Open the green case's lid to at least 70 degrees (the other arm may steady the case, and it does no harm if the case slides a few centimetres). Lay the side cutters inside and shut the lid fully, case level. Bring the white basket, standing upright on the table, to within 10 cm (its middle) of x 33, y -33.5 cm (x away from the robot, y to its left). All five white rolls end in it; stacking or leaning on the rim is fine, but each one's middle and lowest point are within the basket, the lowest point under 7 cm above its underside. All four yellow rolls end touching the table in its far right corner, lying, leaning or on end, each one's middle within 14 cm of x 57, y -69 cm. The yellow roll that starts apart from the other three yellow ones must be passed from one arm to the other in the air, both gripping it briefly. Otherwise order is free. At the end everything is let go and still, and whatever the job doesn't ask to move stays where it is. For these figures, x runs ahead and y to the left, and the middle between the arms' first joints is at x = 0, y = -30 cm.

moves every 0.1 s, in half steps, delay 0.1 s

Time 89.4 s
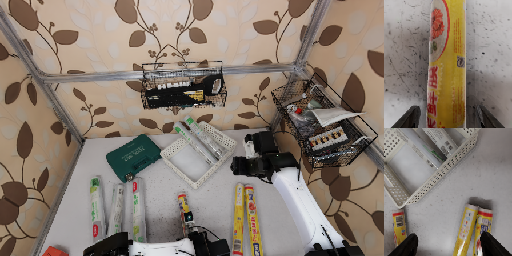C546 R545668353476584548597524505074 L498714304490586551598499522065

L498514500494500498500
L494512500
L492512499
L494510500
L498506500
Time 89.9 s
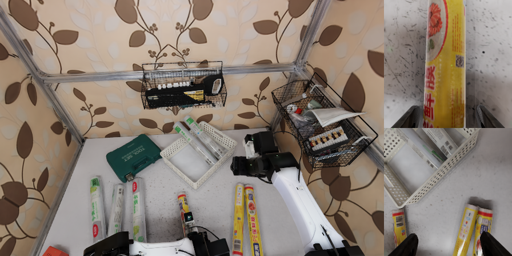C546 R545668353476584548597524505074 L498716304490586549597498522065

hold
hold
hold
hold
hold
R474496492500502506500 L498498502500500500463
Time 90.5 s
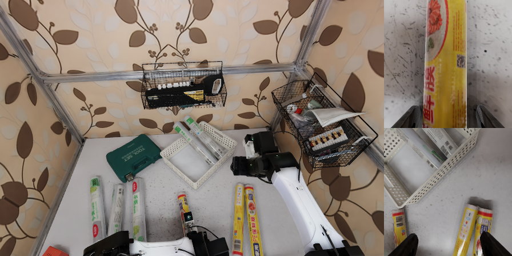C546 R545668353476584548597524505074 L498716304491587548598498522065

R447492486501502512500 L498498500500500500463
R407484476503502520500 L500470502500500500480
R386472470504506526500 L500442502500500500490
R376456468510510533500 L493398510503502492490
R374448470512514535500 L491356519505504482490
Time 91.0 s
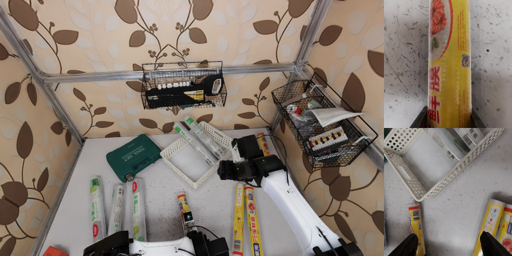C546 R528669348468584545594532508074 L497715304489588547598500522039

R376448472510518537500 L477332539508506464490
R375450478510518537500 L466330552511510453490
R379452480510520537500 L454352559512514447490
R383454484510520537500 L456372563512518443490
R398458491508520533500 L472388562512520439490
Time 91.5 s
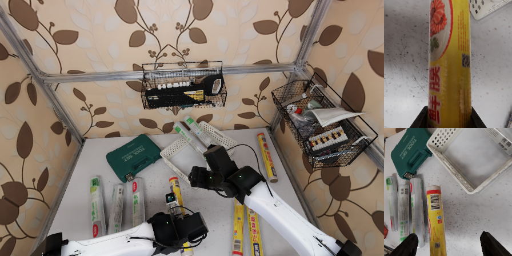C546 R500663339453575547587549509074 L488688312511586550595476520039

R412464498506518530500 L484392563514524435490
R437470508506518524500 L498402554516524437490
R453468511507516520500 L507410547516524441490
R473468516507512514500 L518422533515522451490
R487472517507510511500 L522430526515520459490
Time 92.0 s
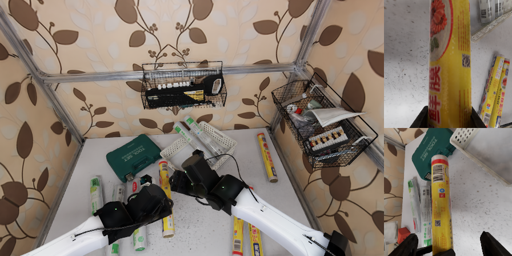C546 R485661335447568550580559504074 L477675323538577551584448515039

R495470518507508509500 L527440516514518469490
R495468516509506509500 L527446510514514477490
R495470514507504509500 L526450508515510481490
R495470514508504507500 L524452508515506483490
R497472512508504507500 L519452509515504485490
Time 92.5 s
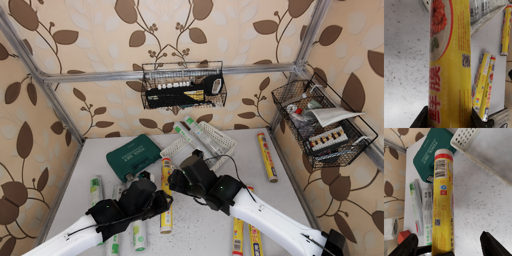C546 R484660336447567552579561503074 L477673325548573548580440510039

R497478510506502504500 L519452509515504485490
R500490504 L518456507513504487490
R502496500 L514466507511502489490
R502498500 L510480505506502494490
L506490502
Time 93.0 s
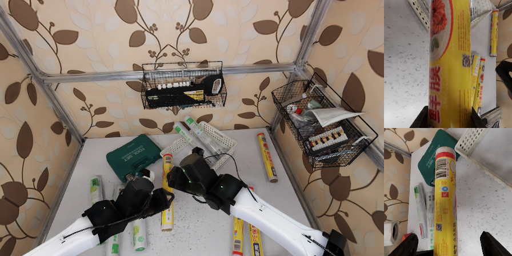C546 R484658338446565554578562503074 L479667326553567552576435505039

L502496502
hold
hold
hold
hold
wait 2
